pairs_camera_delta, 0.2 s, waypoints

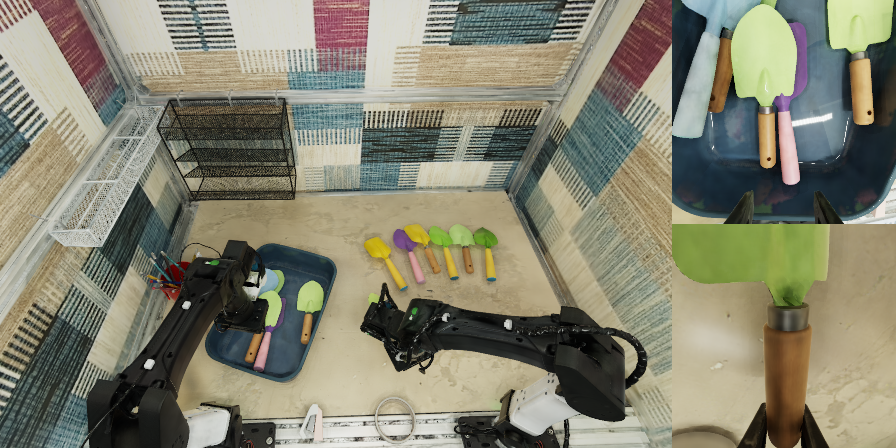R 173 305 806, 15 48 87, 90 -42 8, 23. L -191 234 782, 10 61 79, 98 10 -19, 43. Camera 876, -1 -64 -77

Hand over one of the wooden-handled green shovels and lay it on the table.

R: position x=+20 y=+9 z=+9 rotation rx=+1.5 ry=+5.1 rz=-2.2 grip=-23 | L: position x=-13 y=+15 z=-5 rotation rx=-3.0 ry=-4.0 rz=+3.3 grip=+1
